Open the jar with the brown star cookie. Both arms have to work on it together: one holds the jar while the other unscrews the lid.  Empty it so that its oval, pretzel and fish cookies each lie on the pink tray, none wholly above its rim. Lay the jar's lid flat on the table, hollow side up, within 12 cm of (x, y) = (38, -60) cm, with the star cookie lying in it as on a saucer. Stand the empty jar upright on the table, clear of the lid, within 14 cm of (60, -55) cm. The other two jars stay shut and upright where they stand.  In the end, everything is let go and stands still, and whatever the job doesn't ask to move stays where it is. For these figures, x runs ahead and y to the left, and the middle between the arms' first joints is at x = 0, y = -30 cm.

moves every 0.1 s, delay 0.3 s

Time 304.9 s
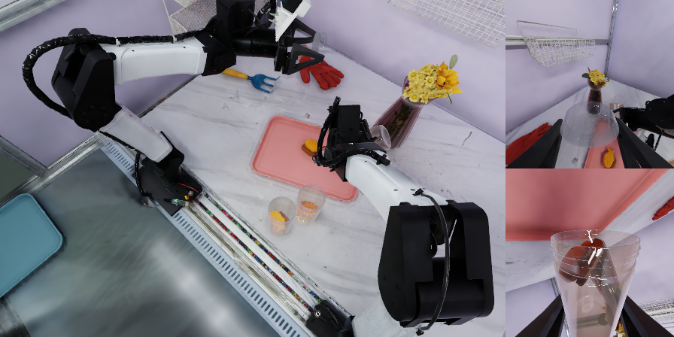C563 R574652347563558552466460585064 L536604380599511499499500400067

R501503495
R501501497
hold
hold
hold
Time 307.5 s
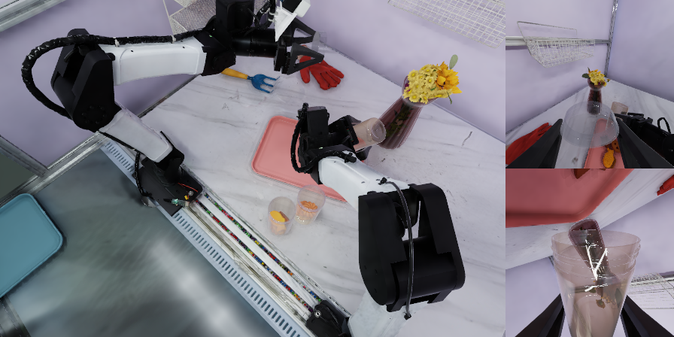C563 R568646349582531548465462586064 L536603379599511499499500400067

R496511499496501496490
R497512500496501497490
R496512501497500498490
R495513502497500498490
R495511502497500499490
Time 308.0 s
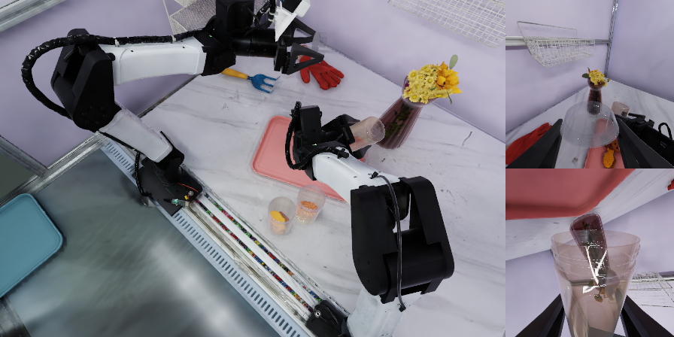C563 R568645349586527544466466588064 L536603379599511499499500400067

R497507502
R499501501
hold
hold
hold
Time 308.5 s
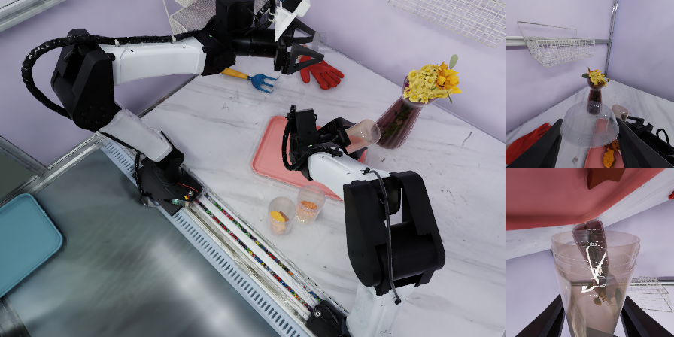C563 R567648349586527543465470589064 L536603379599511499499500400067

hold
R500499499515504507490
R500499500530509514490
R500499500547514522490
R500499500559518527490
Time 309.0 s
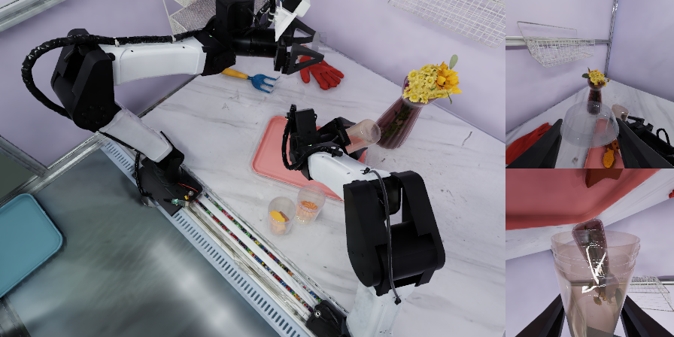C563 R567648349586527543466467588064 L536603379599511499499500400067

R500499500567520530490
R500499500571521532490
R500499500573522533490
R500499500574522534490
R500499500574522534490
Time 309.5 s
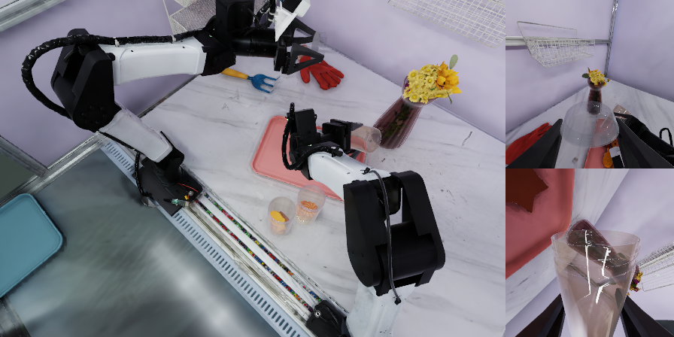C563 R567649349586527542501415552064 L536603379599511499499500400067

R500499501575522534490
R502492497556516526490
R504485494538509517490
R510471484526503512490
R515456474523500510490
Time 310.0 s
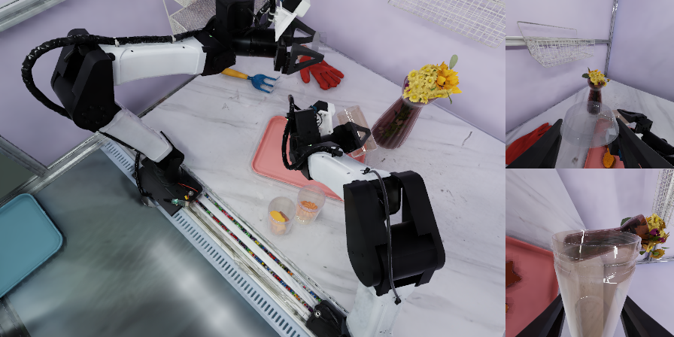C563 R566649349586527542542414470064 L536603379599511499499500400067

R521455469522498510490
R526462470522497509490
R526478473518496508490
R525491474514495507490
R525494475514493507490
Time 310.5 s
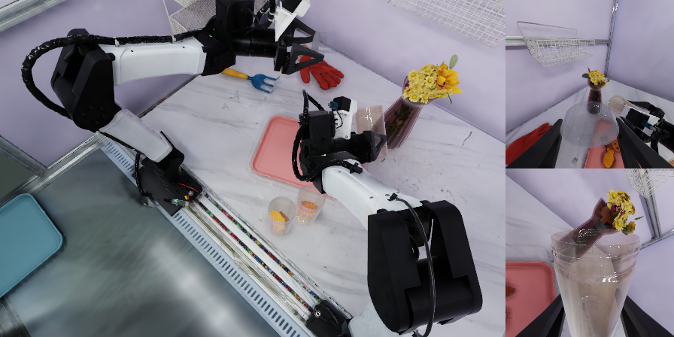C563 R572637339585526545549430448064 L536603379599511499499500400067

R526492474515493507490
R517490485513493505490
R519491491514492504490
R524496494515491505490
R531501488514492505490
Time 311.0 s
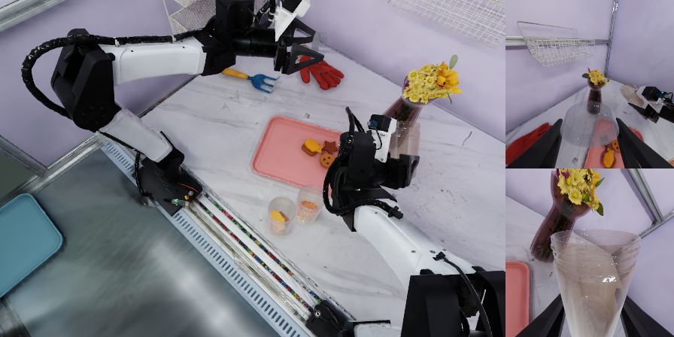C563 R585636326584527548553440440064 L536603379599511499499500400067

R534500493516492504490
R532499502518490504490
R533500506518489503490
R521500509514490502490
R520503510514489502490
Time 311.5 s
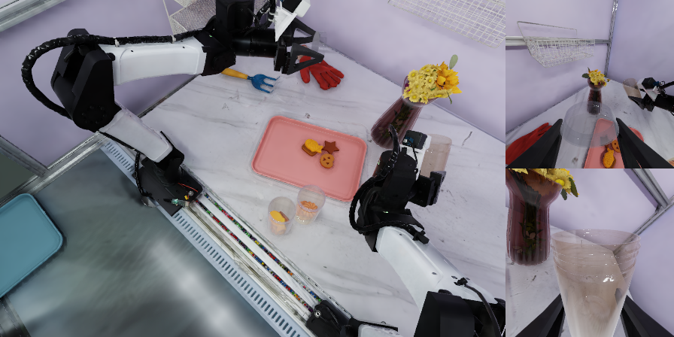C563 R599640320582527551557451434064 L536603379599511499499500400067

R523502510515489502490
R532505507516490502490
R523502506514491501490
R519499515515490501490
R521495522517489501490
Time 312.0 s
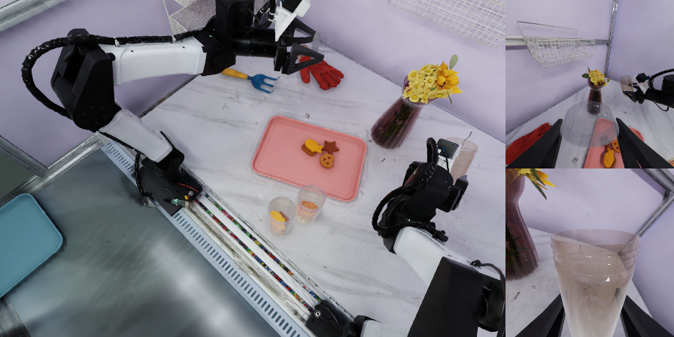C563 R614645320579526555561462430064 L536603379599511499499500400067

R528497525519490501490
R533495528520492501490
R530492533520491500490
R528490537520491500490
R518487529517492499490
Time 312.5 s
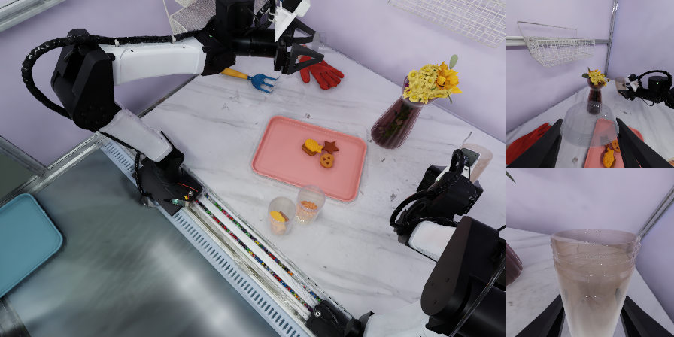C563 R626654324576526560565474428064 L536603379599511499499500400067

R518490526516493499490
R520494527516493500490
R527498531517493500490
R525505527515493501490
R518508521513493500490
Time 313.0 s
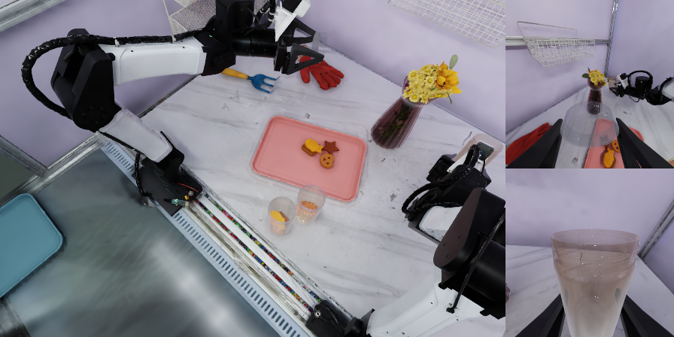C563 R636656336573519565568487428064 L536603379599511499499500400067

R511504516511494499490
R504503511509494498490
R501501507508495497490
R499500504507495496490
R499500503507495496490
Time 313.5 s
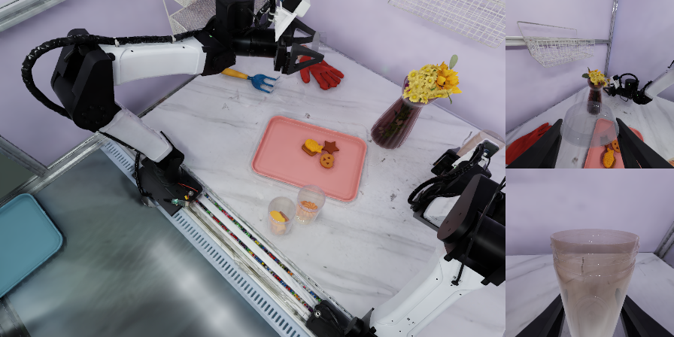C563 R644665343572517568569497428064 L536603380599511499499500400067

R499498503506495496490
R499500503505495497490
R498503502504495498490
R498505501503496498490
R497506501502496499490
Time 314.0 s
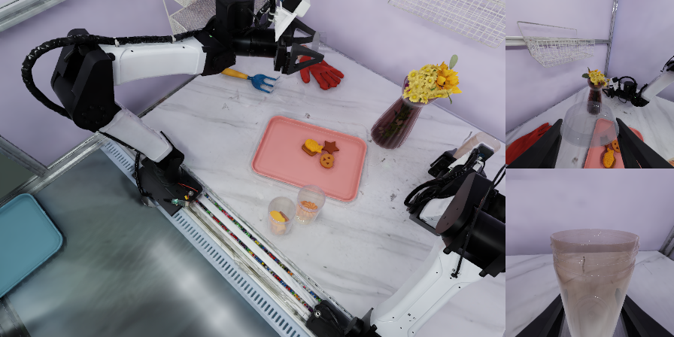C563 R645667344572513569569498428064 L536603380599511499499500400067

R497508500501496500490
R497508500501496500490
R497507500501496500490
R497507500500496500490
R497507500500496501490
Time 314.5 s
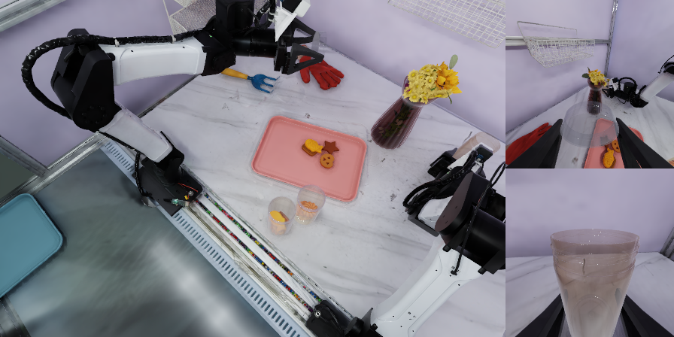C563 R645667345572510569569499428064 L536603380599511499499500400067

R497507500500496501531
R497507500500496501531
R497506500500496500521
R498501500501497500500
R498497500
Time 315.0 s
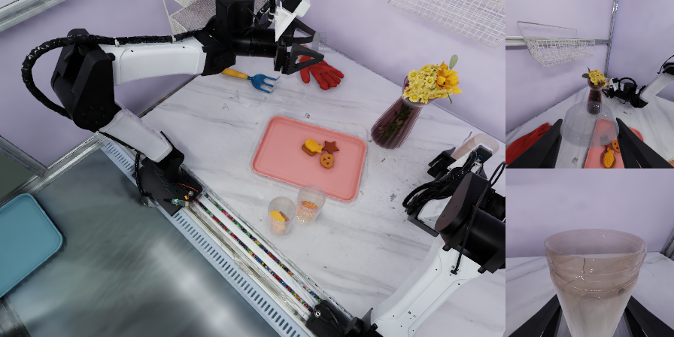C563 R645669345571511570570499429093 L536603380599511499499500400067

R498496500
R499496499
R499497499
R499498499
hold
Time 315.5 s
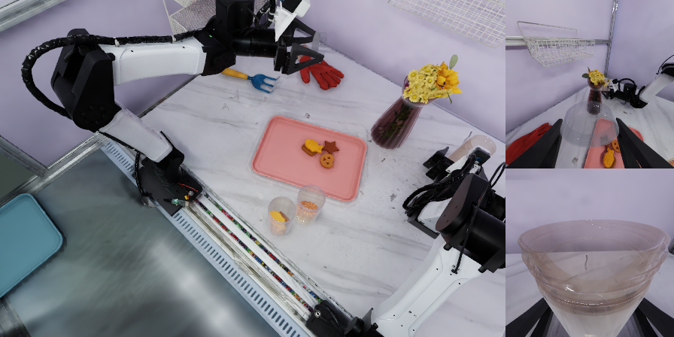C563 R644670345569510572572500431093 L536603380599511499499500400067

hold
hold
hold
R501498500
hold
R501498500
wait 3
R498494498 L503500497500501499490
R496489497 L506499494500502499490
R489478490 L513498487500505496490
R484464485 L519497482501507494490
R486462487 L519498483501507495490
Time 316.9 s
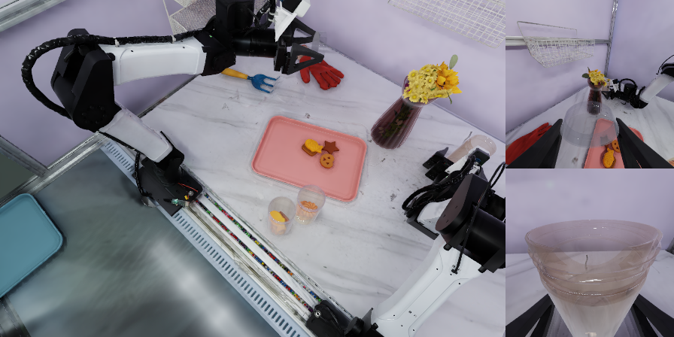C563 R643671344569512572572500431093 L536603379599511499499500400067

R484462487 L522499481501508494490
R481469484501499500500 L524496478501509492490
R478475481500499502500 L526495476501509492490
R478468483502496506500 L528493472502511490490
R478464486503493510500 L530488470502512488490
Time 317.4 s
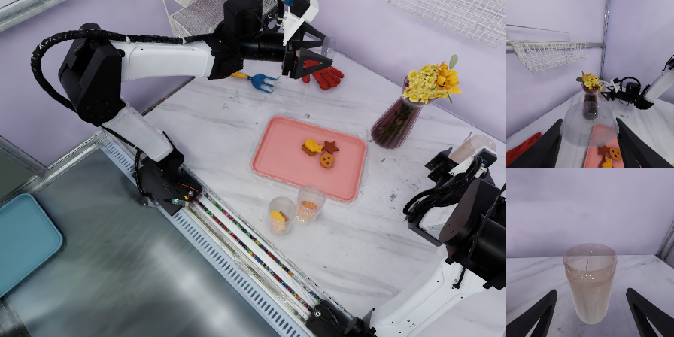C563 R637660337569510572572500431093 L542604374599506492492501400067

R481473490502492510500 L526486475502510489490
R481475490502489514500 L528482472503511487490
R480481490501487519500 L529477470504512485490
R481492491500488518500 L525479473503511487490
R478486492501487519500 L526482471503512488490
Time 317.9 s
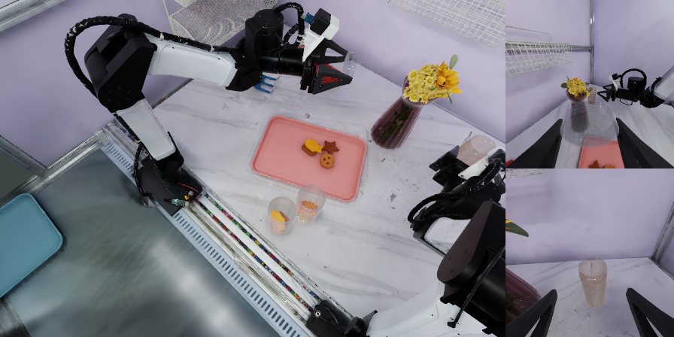C563 R631644330564510576576508435093 L553606365598499480480502402067

R475487492501485522500 L527483469502512487490
R478493493499487520500 L524484473502510488490
R477484491501486520500 L525487469502512488490
R475480492502485521500 L526487468502513488490
R479482495502487518500 L523486474502511489490
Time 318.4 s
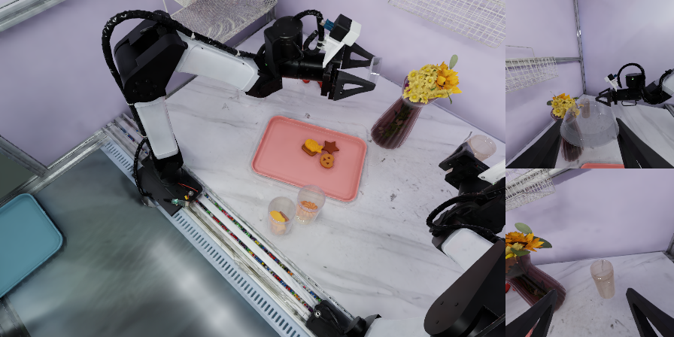C563 R625634325551518584580526446093 L564603356594488467468508406067

R478473494503486518500 L524489470502512489490
R475470494503484519500 L526490467502512489490
R479476494502487517500 L523491472502511490490
R476471492504486517500 L524494469501512491490
R472470491504484520500 L525495468501513491490
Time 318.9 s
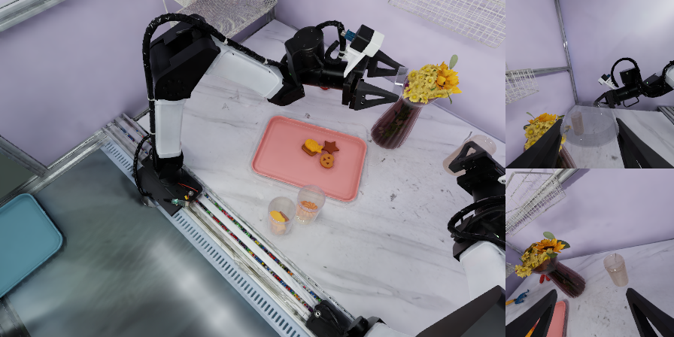C563 R619626321535525590579545457093 L574600348587479455458515411067

R477475492503486517500 L522495473501510492490
R474469492504485518500 L523498468501512492490
R469466492504484519500 L525499466502513492490
R473473494503486516500 L522498472501511493490
R469470495504486517500 L520503473501510495490
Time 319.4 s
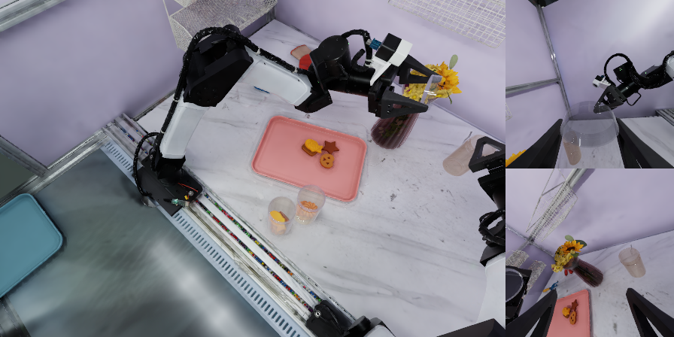C563 R614615317518525595573561470093 L584598338578471444449522417067

R466472497504486517500 L516504476501509496490
R469474497504487516500 L516503479501508496490
R471473497504488514500 L512506482500507499490
R474475497504489512500 L509508485500505500490
R477477498503490511500 L507508488500504501490
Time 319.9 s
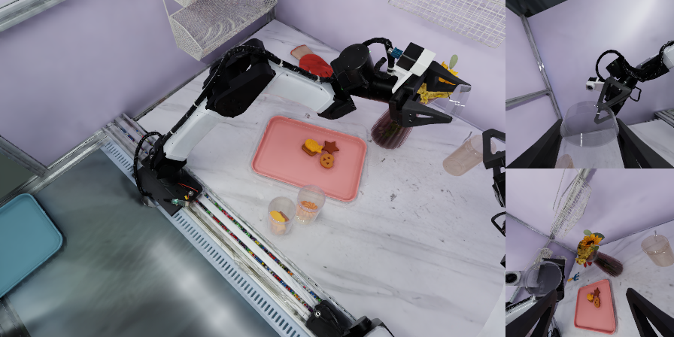C563 R606606315500523597562576482093 L592596331568465436443530423067

R479479498503491509500 L507508489500504501490
R481480498503493507500 L507508489499504501490
R483482498503494506500 L507509489499504501490
R484482499502494505500 L506510490499503502490
R485483499502494504500 L506510490500503502490
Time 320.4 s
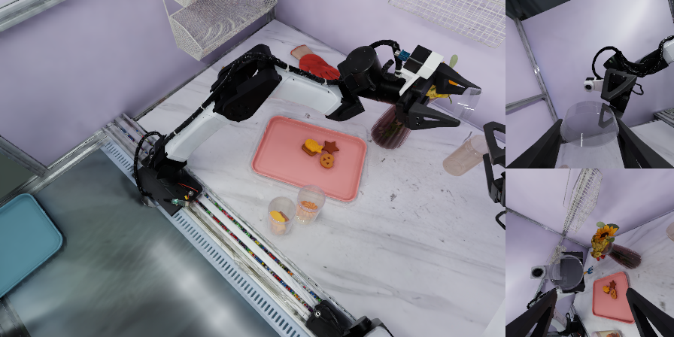C563 R600601315490520598553584489093 L593595329565464433442532425067

R485483499502494504500 L505509491500502502490
R485484499503494503500 L505509491500502502490
R487485499502495502500 L505509492499502503490
R489487499502495500500 L504507496
R490488500502496499500 L502503499
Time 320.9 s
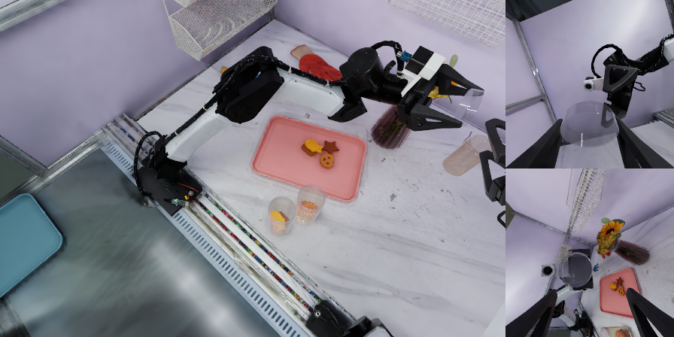C563 R598599314486518597547588491093 L594596328564463433441532426067

R491488500502496499500
R491488500502496499500 L501499502
R492489500502497498500 L500499502
R494493500 L500499502
R496498500
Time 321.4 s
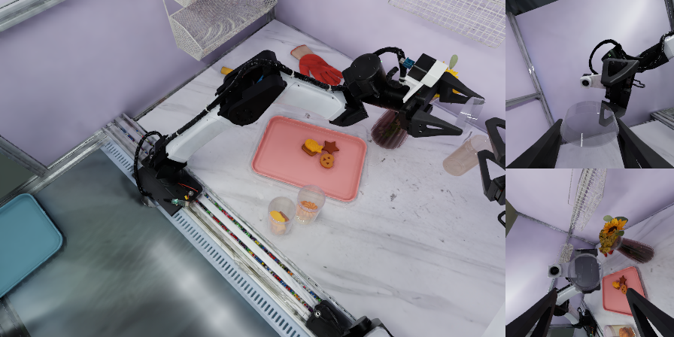C563 R597597314484516597546588493093 L595598326564464432439530427067

hold
hold
R501502500
hold
hold
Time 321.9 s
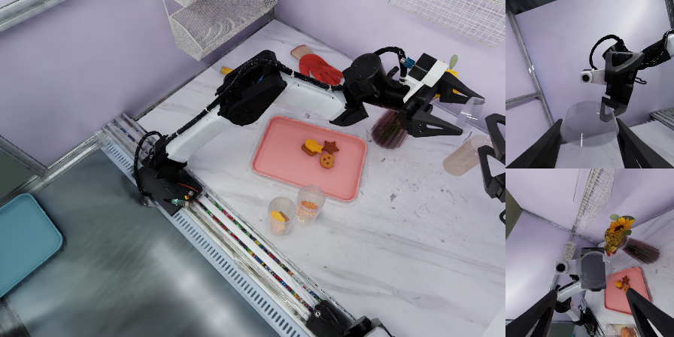C563 R595595314482515597548588495093 L595598326564464432439530427067

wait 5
R501504510
R502507518
R503508523
R508509520
R510507517499503501500
R509504515500503500500
R508502514500503500500
R508499513501503499500
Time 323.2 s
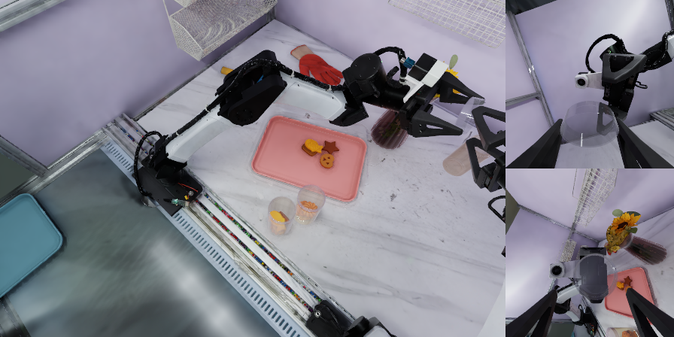C563 R593597320479516596547588496093 L595598326564464432439530427067

R508497511501503498500
R508496511501503498500
R508495512501503499500
R508496510501503499500
R508496507501503499500
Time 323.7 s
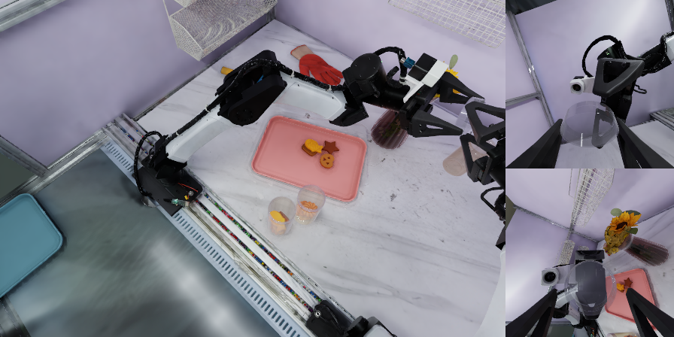C563 R593599324479517596547588495093 L595598326564464432439530427067

R508496504501503499500
R507496504
R507496504
R506497504
R506497504
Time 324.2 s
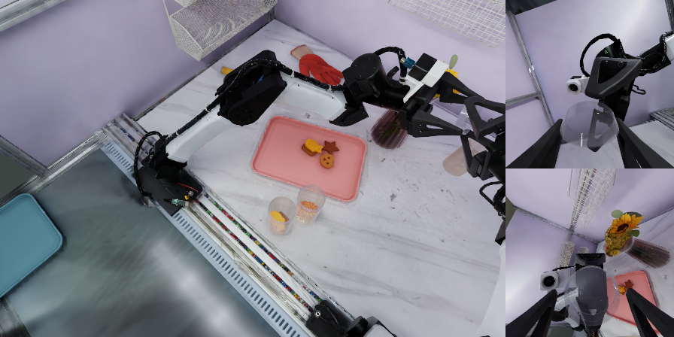C563 R593598325480517597547588495093 L595598326564464432439530427067

R505498503501502499461
R504498502500501499461
R502499501500500500478
R501499500500500500488
R501499500500500499488
R501499500500500499488
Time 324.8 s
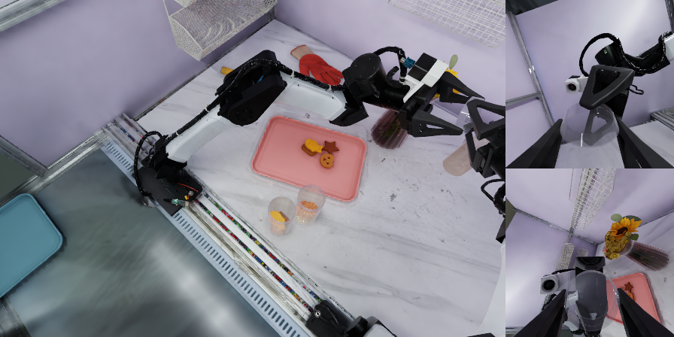C563 R595598327481516597547588494067 L595598327564464432439530427067

hold
hold
hold
hold
L499500499501500500518
L500500499501500500518
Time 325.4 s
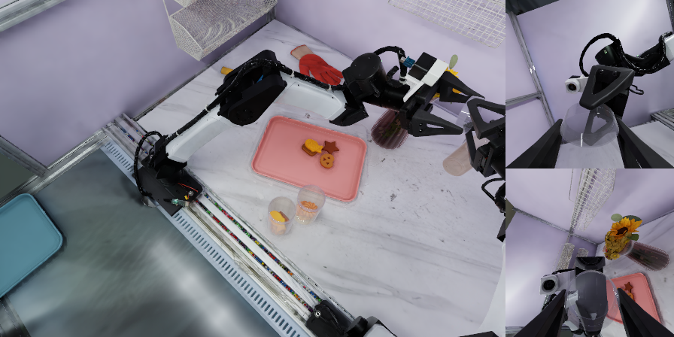C563 R595598327481516597547588494067 L595598327564464432439530426067

L500500499501500500514
R499503499
R499504499
R499503499
R499503498 L495494505
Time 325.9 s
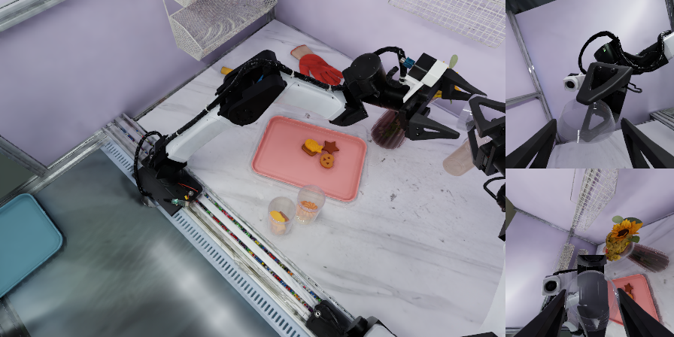C563 R595597327482516597548587495067 L595598327564465432439530427083

R500502497 L491489509
R502503495 L479482514
R504504493498500500490 L469473520
R505505492 L466469523499499497500
R507512490495500498490 L462470526499496497500
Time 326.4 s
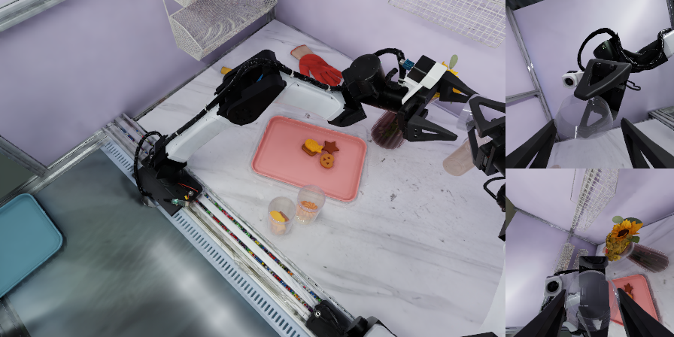C563 R595597327481516597549587495067 L594599327565467431438528427083

R506518490493499496490 L461478526499494500500
R506522489491499495490 L461485526498493502500
R506527489489498493490 L463487530498491503500
R507532488487499492490 L465490533498489503500
R508535488486499490490 L466494536497487505500
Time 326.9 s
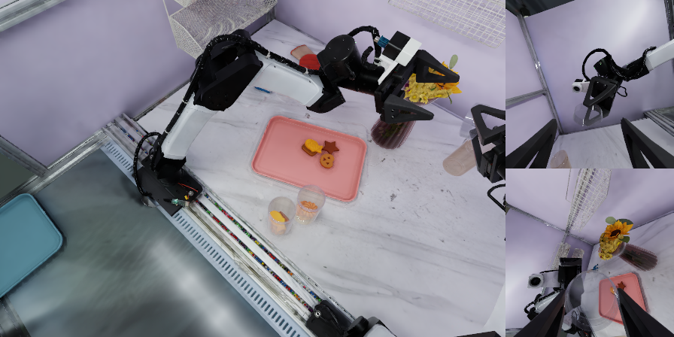C563 R598601324484522596553584490067 L580593335570468436441525424083

R506528490488500493490 L479495527498489503500
R507528490488500493490 L481496528497488504500
R508529489488500492490 L480499531497487506500
R510533487486500491490 L473503537496485508500
R508527489489501493490 L480498531497487505500
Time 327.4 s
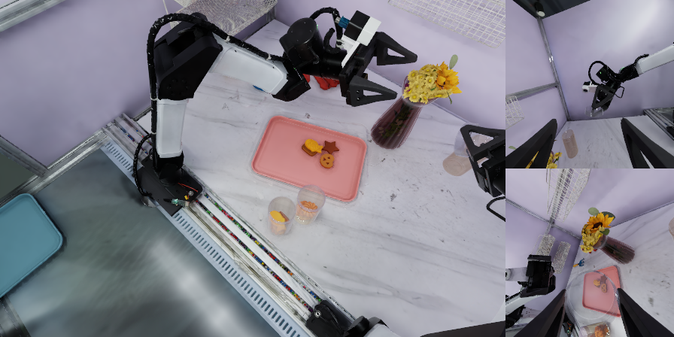C563 R600611321485536592562576481067 L566590344578471444448521417083

R507527489488501493490 L480497530498487504500
R508528488488501492490 L480501531497487506500
R509535486486501491490 L474505538496485509500
R507530488488500494490 L481502531497487506500
R506533487487501495490 L480501529498487506500
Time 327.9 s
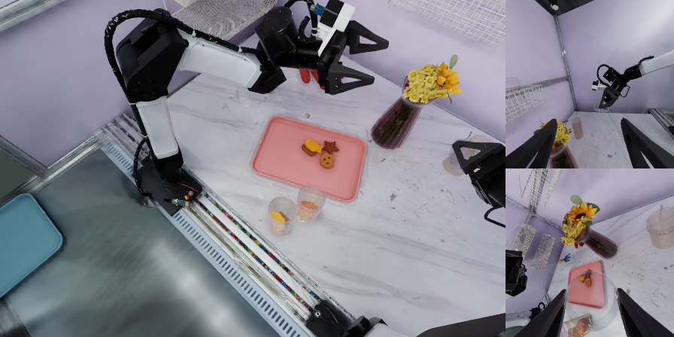C563 R603620318490549587571564472067 L555591354587477456459514410083

R506538486486501495490 L479505530497487507500
R507543484485501494490 L473508537496485509500
R504537486487501496490 L480504530497488507500
R503537486487501496490 L480504528497488507500
R504537486487501494490 L478507530497488508500
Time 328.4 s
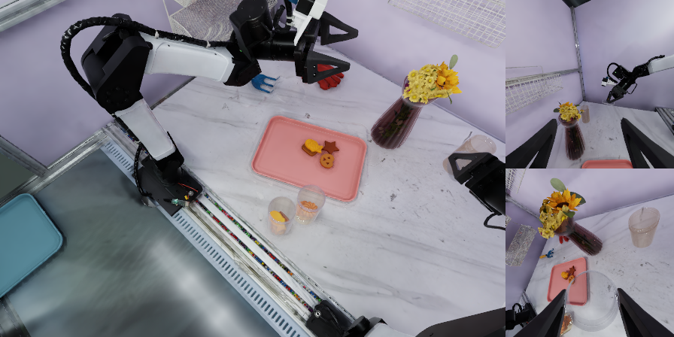C563 R606629316498560580579550465067 L544591365594484471472508404083

R505541485485501493490 L472510537496486510500
R504534488488500495490 L479507529497489507500
R506534489487500494490 L479508526497490508500
R506536488487500492490 L477510526497490509500
R505540488486500492490 L473510530497489509500
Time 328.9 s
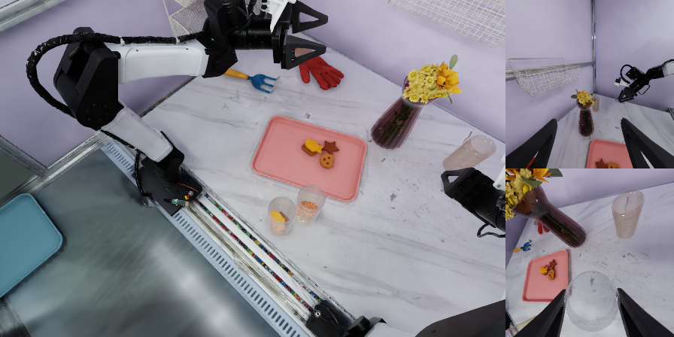C563 R609640311505570571583536458067 L533590376599491487488504401083

R505546486484500491490 L476507524497491507500
R508548485482500489490 L482506518498493506500
R508539487485500490490 L489506512498496505500
R507539488486501491490 L494503507499498503500
R507536489489501491490 L497499504
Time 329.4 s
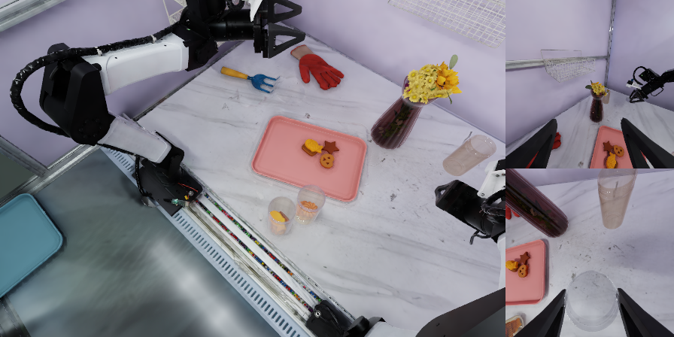C563 R612653308514579559587518454067 L523592385600499501501500400083

R505535490490501493490 L499495502
R502533492493501496490 L499493502
R502527495495500498490 L499492503503500498500
R500523497 L499491503503500498500
R498521498 L499492502503500498500
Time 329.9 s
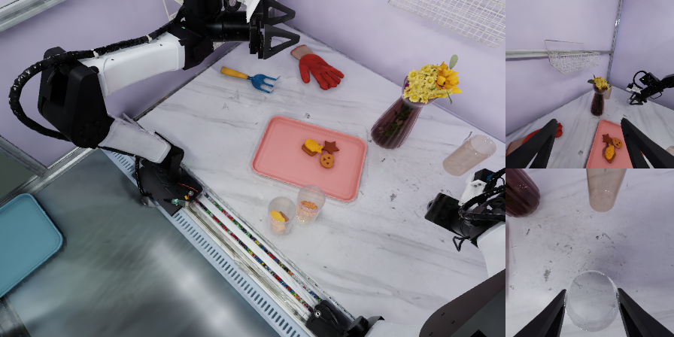C563 R615666304524584548588502453067 L522595386600504503503496400083

R496517497 L500492501502500498500
R495516497 L500493501
R494516497 L500495501
R494518497 L500497501
R493519496498501502490
